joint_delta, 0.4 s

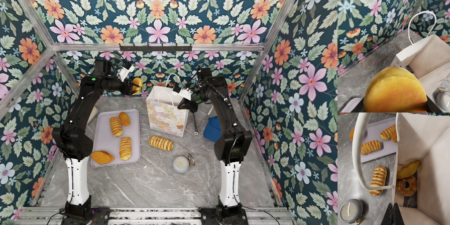R joints 11 123 136 -83 -41 -61, 434 -115 267, 12 68 -72, 98 -20 -2, 2. L joints -8 128 139 -52 44 14, 538 105 306, 42 -76 -49, -77 -59 26, 59. Camera -105 -61 893, 63 0 -78, 0 -100 0

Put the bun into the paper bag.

R500500500500500500498 L397580562677534546459
